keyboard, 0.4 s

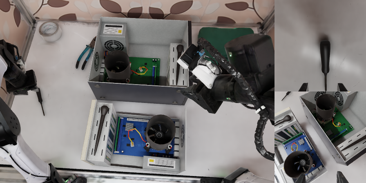R 121 500 237, -53 75 40, 60 0 80, 40. L -443 784 358, -1 100 -1, 94 1 34, 36. Camera 857, -2 91 41, 100 2 0

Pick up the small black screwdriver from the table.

R> d1 f1 w1 x1 L> x1
